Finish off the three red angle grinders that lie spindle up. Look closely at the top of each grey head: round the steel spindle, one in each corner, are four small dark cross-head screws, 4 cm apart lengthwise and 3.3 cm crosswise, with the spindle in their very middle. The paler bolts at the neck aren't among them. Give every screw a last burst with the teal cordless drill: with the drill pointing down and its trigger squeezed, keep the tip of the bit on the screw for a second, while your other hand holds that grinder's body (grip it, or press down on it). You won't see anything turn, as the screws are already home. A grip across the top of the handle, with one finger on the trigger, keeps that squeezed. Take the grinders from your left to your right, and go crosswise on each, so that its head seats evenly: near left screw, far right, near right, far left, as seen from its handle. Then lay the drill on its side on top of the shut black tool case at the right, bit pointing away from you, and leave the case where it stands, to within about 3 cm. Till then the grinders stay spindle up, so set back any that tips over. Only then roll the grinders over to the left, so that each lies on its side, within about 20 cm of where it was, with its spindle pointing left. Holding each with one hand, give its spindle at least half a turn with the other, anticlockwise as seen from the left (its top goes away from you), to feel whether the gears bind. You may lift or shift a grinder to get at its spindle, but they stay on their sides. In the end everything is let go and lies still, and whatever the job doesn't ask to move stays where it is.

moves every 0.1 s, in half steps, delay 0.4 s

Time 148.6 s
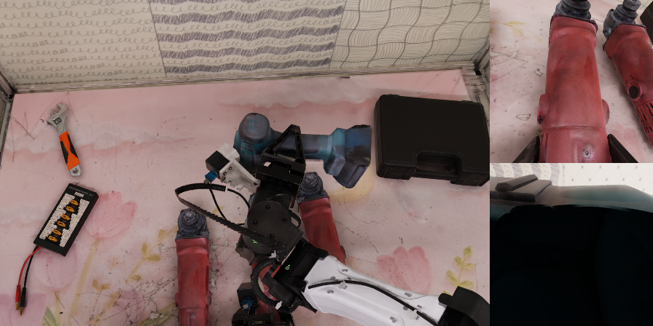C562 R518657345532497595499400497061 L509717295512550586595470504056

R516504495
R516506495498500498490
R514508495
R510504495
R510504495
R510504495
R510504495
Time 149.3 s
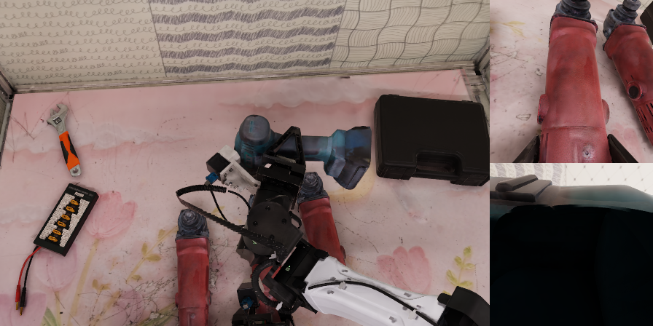C562 R518658344532497595499400497061 L509717295512550586595470504056

R510504495
R510504495
R508498496
R506490498
R504482500
R504482498
R504484498
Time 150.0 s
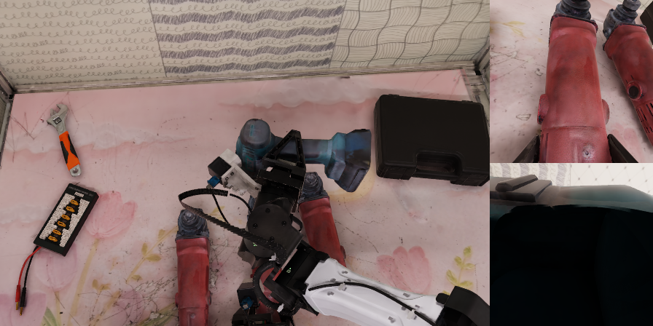C562 R519660344532498595497400499061 L509717295512550586595470504056

R504484498
R504486498
R502492498
hold
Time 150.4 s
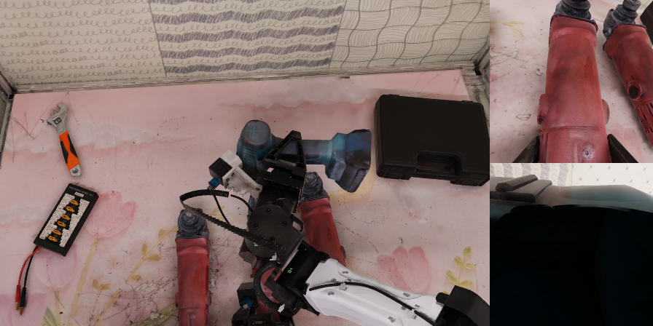C562 R519660344531498595496400499061 L509717295512550586595470504056

hold
R498504500
R498504500
R498504500
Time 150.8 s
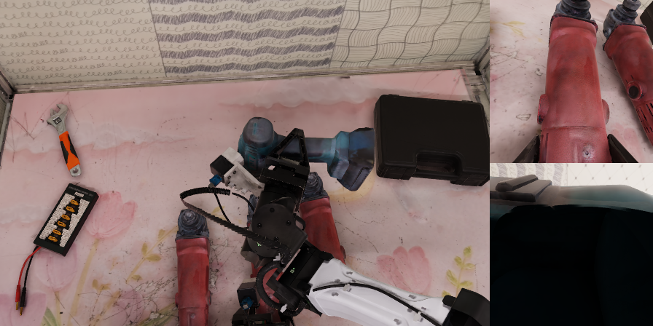C562 R519658344531497595498400498061 L509717295512550586595470504056

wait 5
R502506500
R504508502498502498490
R504510502
R504512504
R504516506496502496490
R502520506
R500522506496502496490
R498524506496502494490
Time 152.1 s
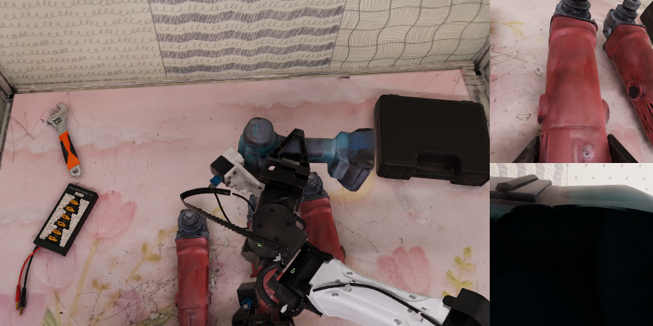C562 R520658344531497595498400498061 L509717295512550586595470504056

R498526506494502494490
R498528508494502494490
R496532508494502494490
R496536508494502492490
R498540508492502492490
R498546508493502490490
R498548508491502489490
R498552508491502487490
R498550508491502489490
R498550508491502489490
R496544508493502490490
R496542508493502490490
R496538508493502490490
R498530506494502492490
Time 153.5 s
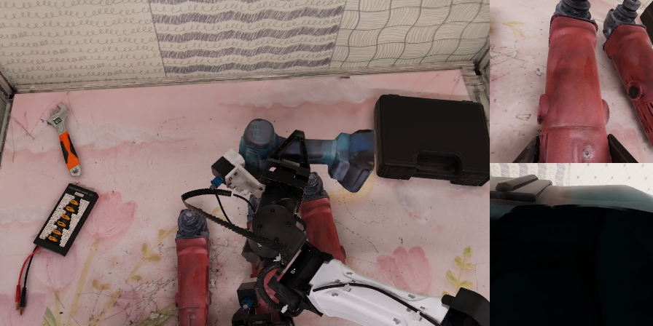C562 R520659344531498595498400498061 L509717295512550586595470504056

R500512504496502496490
R500508504
R500504504498502496490
R500500504
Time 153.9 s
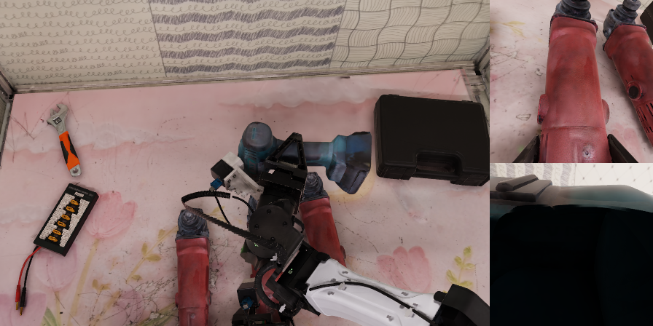C562 R519662344531499595496400500061 L509717295512550586595469504056

R500500504
R500500504
R500500504
R500500504
R500500504
R500500504
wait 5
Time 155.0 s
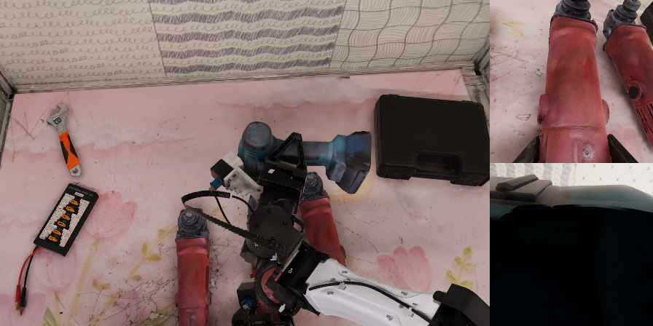C562 R519662344532498595496400500061 L509717295512550586595469505056

R496492502502500504490
R490484503504498506490
R494474498506498508490 L500500500498500500533
R502466492507498510490 L500500500498500500533
